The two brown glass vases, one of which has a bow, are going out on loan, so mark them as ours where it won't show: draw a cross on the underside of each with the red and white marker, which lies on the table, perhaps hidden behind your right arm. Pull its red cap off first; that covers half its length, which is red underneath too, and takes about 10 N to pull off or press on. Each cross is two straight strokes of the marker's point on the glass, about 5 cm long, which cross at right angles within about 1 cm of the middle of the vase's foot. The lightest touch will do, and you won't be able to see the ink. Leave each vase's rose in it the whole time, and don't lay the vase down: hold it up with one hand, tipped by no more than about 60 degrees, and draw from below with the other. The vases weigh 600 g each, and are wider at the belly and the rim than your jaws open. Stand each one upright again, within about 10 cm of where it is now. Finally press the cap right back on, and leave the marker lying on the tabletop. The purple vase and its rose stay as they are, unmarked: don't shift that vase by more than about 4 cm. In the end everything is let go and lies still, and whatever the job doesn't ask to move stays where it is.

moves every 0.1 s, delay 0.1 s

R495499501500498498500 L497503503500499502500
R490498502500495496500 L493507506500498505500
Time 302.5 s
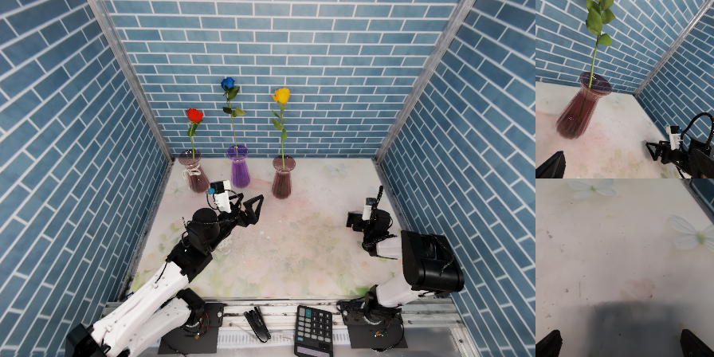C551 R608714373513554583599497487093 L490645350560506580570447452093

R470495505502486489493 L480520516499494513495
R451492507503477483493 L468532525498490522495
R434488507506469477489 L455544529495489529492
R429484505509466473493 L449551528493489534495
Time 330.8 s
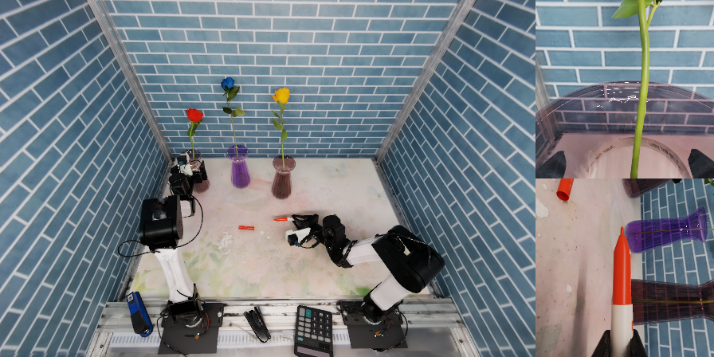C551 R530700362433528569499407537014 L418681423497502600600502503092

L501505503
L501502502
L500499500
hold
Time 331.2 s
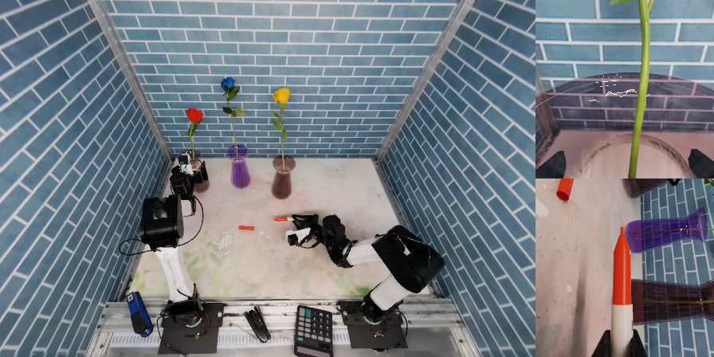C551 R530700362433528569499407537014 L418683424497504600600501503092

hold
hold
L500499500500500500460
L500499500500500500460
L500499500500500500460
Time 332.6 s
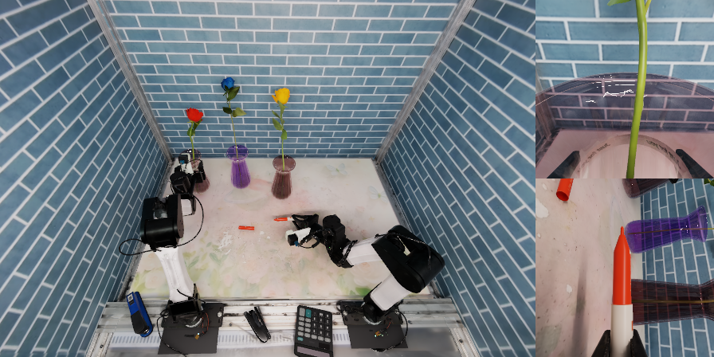C551 R530700362433528569500407537014 L418683424498505600600501502070

R480489501491503518490 L501442496503501500490
R472485502489504524490 L502426494505502500490
R463481501485504532490 L505411488509505498490
R460478500482504537490 L508395484513508496490
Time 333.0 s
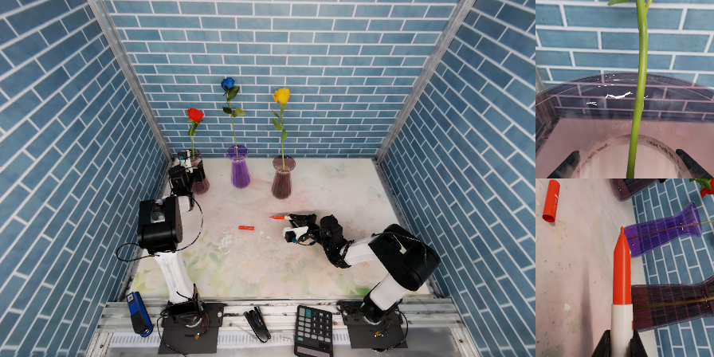C551 R526698362431524568515412545014 L418683424498518598600499502070

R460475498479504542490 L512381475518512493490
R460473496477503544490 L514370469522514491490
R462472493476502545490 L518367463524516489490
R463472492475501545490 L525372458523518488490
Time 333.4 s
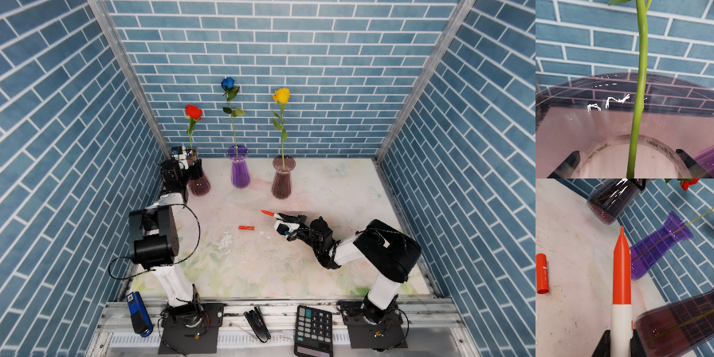C551 R514693360427512567545434560014 L420672417507525597599487496070

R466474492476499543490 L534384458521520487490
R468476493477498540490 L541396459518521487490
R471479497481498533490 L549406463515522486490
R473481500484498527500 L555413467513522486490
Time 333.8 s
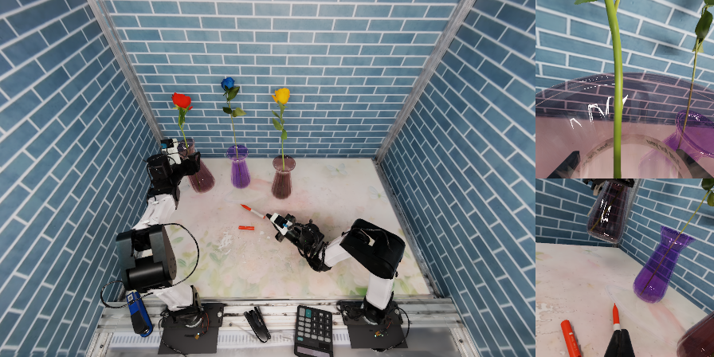C551 R503687358424499565563470572000 L427654407523519595594470483070

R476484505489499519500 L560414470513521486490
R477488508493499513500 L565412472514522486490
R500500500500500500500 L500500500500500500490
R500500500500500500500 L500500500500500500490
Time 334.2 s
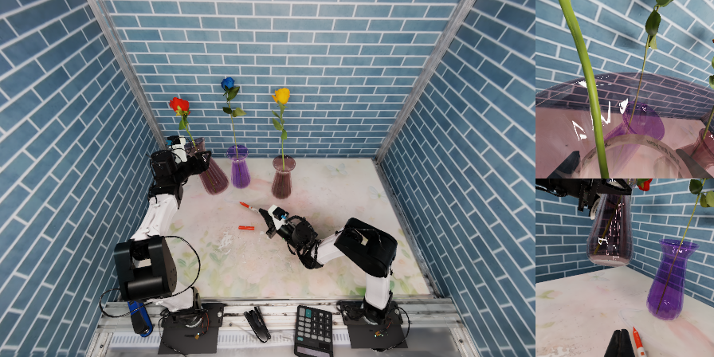C551 R497681359425490566566490574000 L443649402541520589584454472070

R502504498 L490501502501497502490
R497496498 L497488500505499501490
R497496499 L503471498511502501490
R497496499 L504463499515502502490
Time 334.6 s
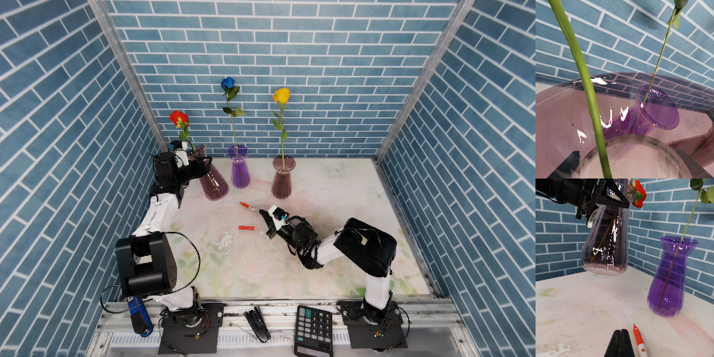C551 R497682359425492566566490574000 L440658402537531587585451481070

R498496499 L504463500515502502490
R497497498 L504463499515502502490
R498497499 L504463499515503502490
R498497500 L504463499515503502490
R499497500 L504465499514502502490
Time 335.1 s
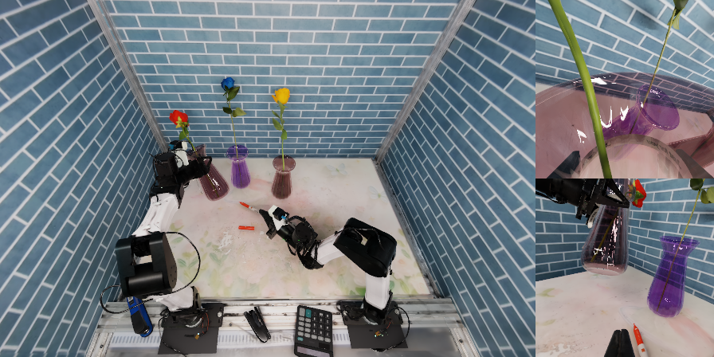C551 R497682359425492566566490574000 L439658402537530588585452480070

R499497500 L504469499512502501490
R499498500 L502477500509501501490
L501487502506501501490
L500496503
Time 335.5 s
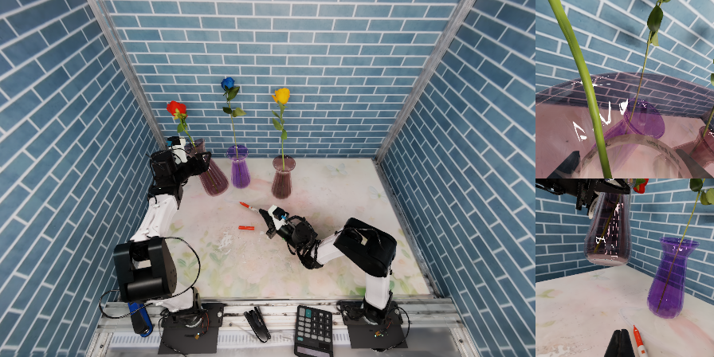C551 R497682359425491566566490574000 L441650402539522590585455474070

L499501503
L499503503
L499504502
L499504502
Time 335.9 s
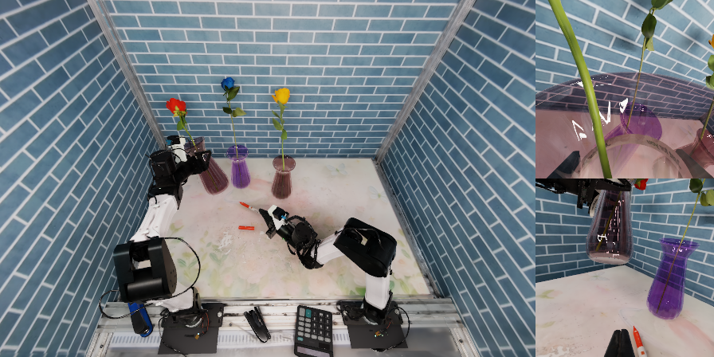C551 R497682359425491566566490574000 L441648402539519590585456472070

L498504502
L498504502
L498504502
L498504502
L498504502
R498503503499500498514 L499504502
R495506506498500496506 L499504502
R486520519493499488506 L499503502
R480535530489499481500 L499502501
R478553539482498472511
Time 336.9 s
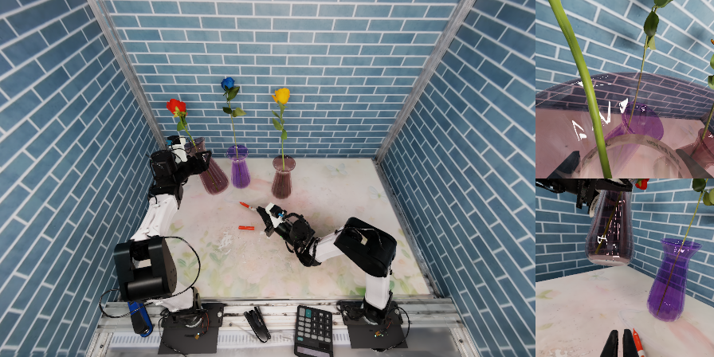C551 R494681362425493566566489574005 L441649402539520590585456473070

R481572544476497465508
R491588539469496460513
R499596530465495458509
R513593516462493458513
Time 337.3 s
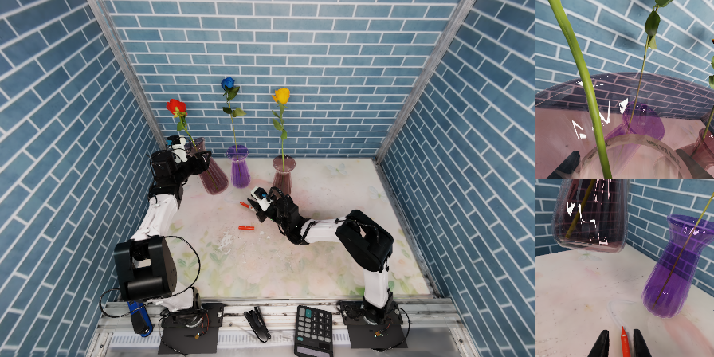C551 R487686377426519564563484576021 L440649402539520590586456473070

R522587507460493460509
R530575495461493464511
R535567487462494468506
R531558480469495475500
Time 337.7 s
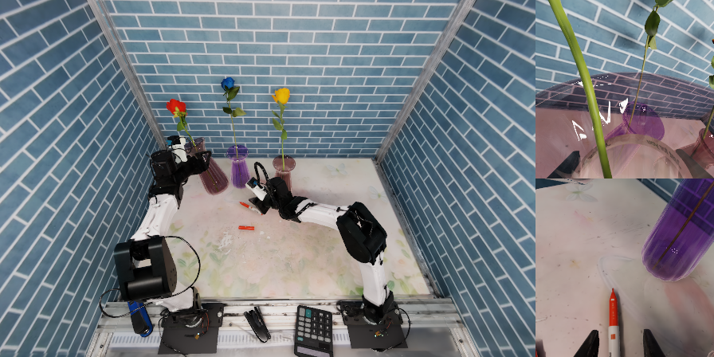C551 R489698386436557551555488582035 L440649402539520590586456473070

R525550478475496481500
R519544479481497487500
R513536483486497491500
R510529489490498494500
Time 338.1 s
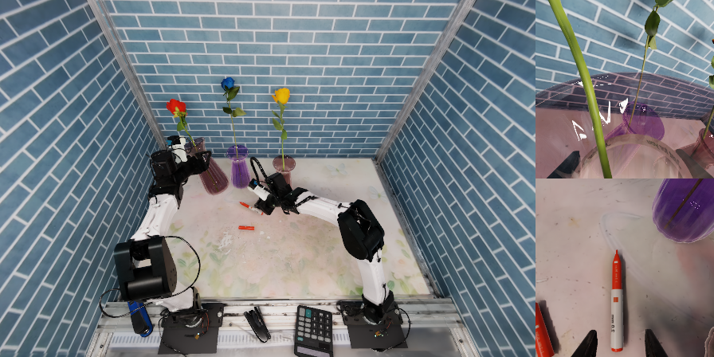C551 R494704383444573539552494585037 L440649402539520590586456473070

R508525492492499496500
R507523494492499496500
R506523494493499497500
R506521495493499497500
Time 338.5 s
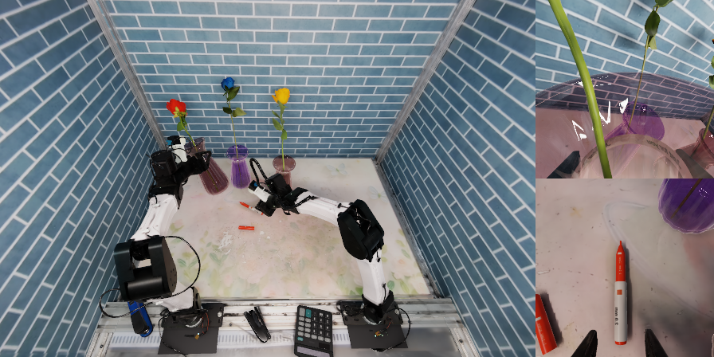C551 R495706381446576536551496586037 L440649402539520590586456473070

R504513496496499498500
R502506498
hold
hold
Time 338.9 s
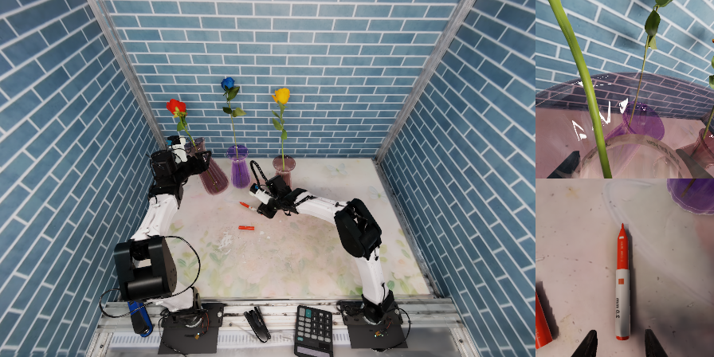C551 R496711380447579532551499586037 L440649402539520590586456473070

hold
R499502501
R497505502
R493513504
R489517507
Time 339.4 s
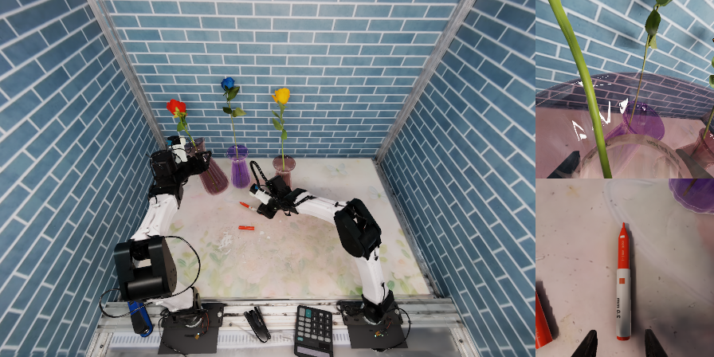C551 R496712380447579531550500586037 L440649402539521590586456473070

R488514508
R486508509502500502500
R486502509503500503500
R486500510504500503500
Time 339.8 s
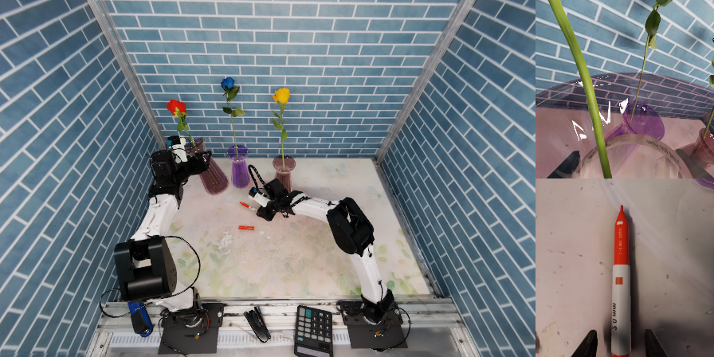C551 R495719381449581529550501586037 L440649402539521590586456473070

R487501508503500503500
R489499505503500502500
R489499505503500502500
R488499505503500502500
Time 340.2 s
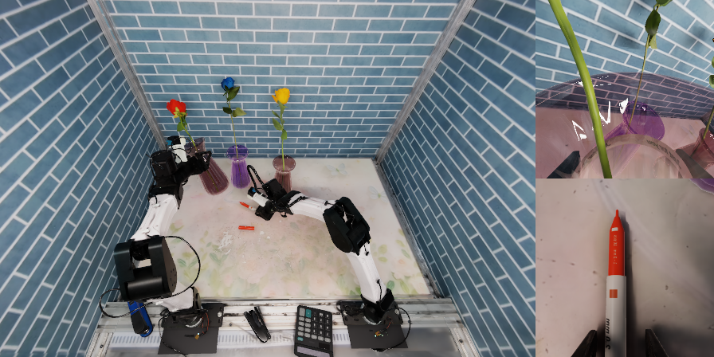C551 R494721383449581529550500586037 L440649402539521590586456473070

R487500506503500502500
R488500504503500502500
R490499502503500502500
R491500500
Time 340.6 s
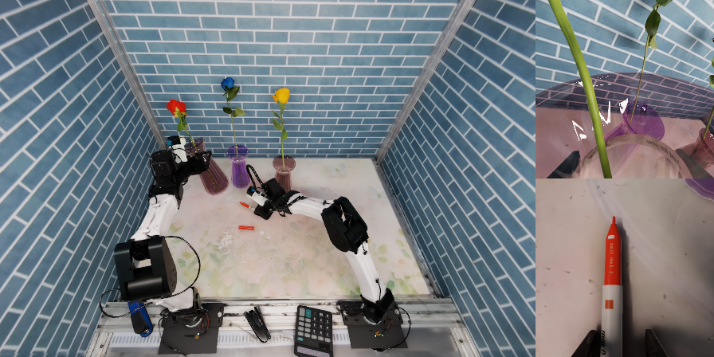C551 R493722385448580530550500586037 L440649402539521590586456473070

R491500500
R492500500
R492500499
R492500499
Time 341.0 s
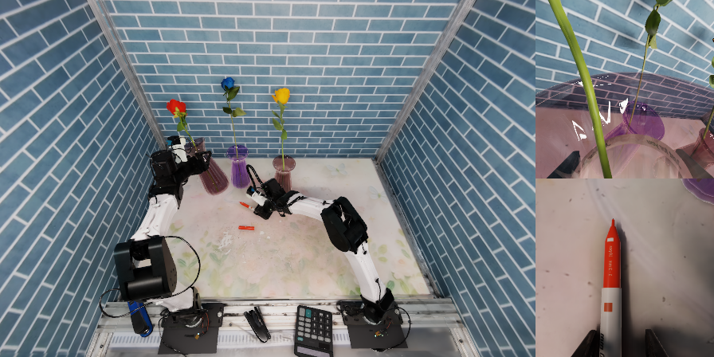C551 R492722385447579531550500586037 L440649402539521590586456473070

R493500499
R496500500
hold
R501500502
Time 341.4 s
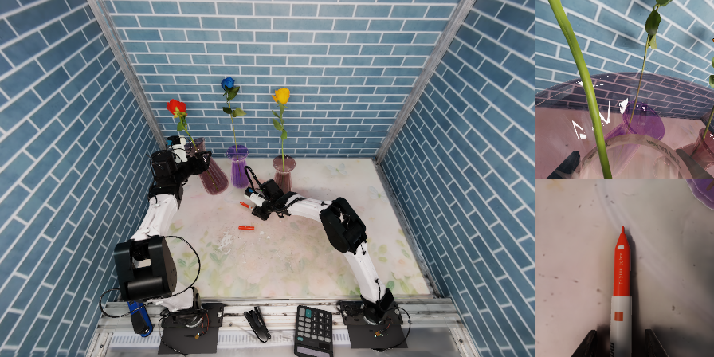C551 R490722384446578531549499587037 L440649402539521590586456473070

R502500502
R502500502
hold
hold
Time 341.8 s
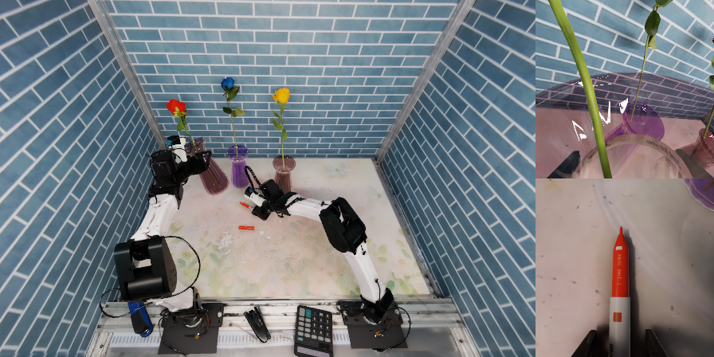C551 R490722384447578532550499587037 L440649402539520590586456473070

R501500501500500500463
R501500500499500500463
R501501500499500500483
R501500500499500500487
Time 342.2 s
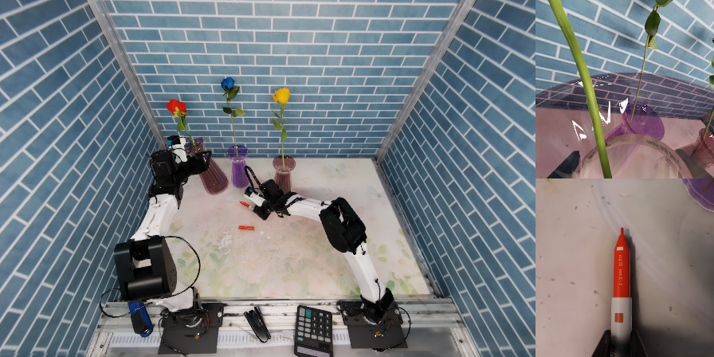C551 R490722385447578532550499586014 L440649402539520590586456473070

R501500499499500500487
R501500499499500500487
R501498499 L502497499
R501495499 L503495499501500499490
R499485499501500502490 L508483496502501498490
R497475500503500504490 L514472493503503497490
R493466500508501512490 L522456487505504495490
